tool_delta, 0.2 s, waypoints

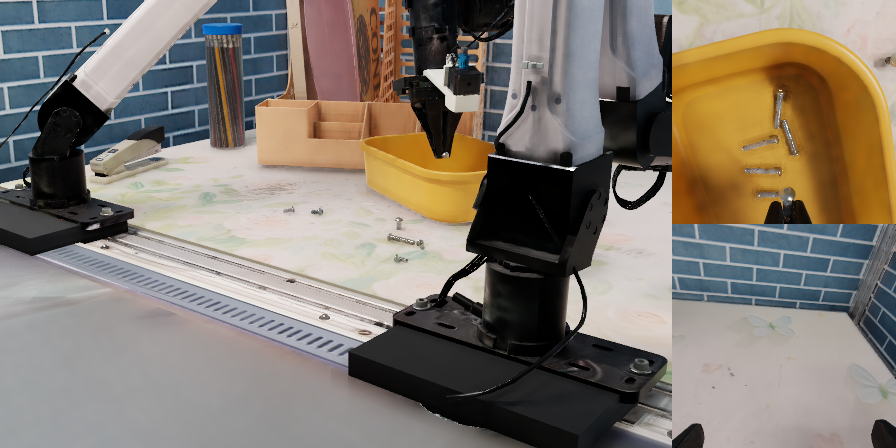R 392 174 849, 70 19 69, 71 -15 -68, 94. L 132 218 1028, 7 97 -22, -98 2 -20, 3. Camera 296, 0 30 96, 100 0 0

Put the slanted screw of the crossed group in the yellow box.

R500500500500500500500 L493501527498501499497
